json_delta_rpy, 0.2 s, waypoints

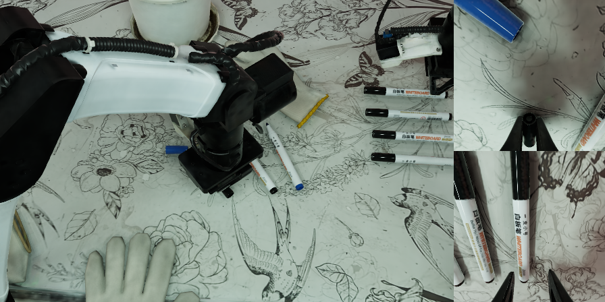R 445 -306 35, 0 0 -100, 100 0 0, 35. L 240 29 13, 0 0 -100, 66 -75 0, 13. Camera -108 -5 703, 51 4 -86, 7 -100 0

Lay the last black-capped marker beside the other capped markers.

{"right": {"position": {"x": -14.4, "y": 22.5, "z": 32.4}, "rotation": {"roll": 0.0, "pitch": 1.0, "yaw": -6.3}}, "left": {"position": {"x": -3.3, "y": 3.6, "z": 8.8}, "rotation": {"roll": 0.2, "pitch": 0.2, "yaw": 1.0}, "grip": 0.00}}
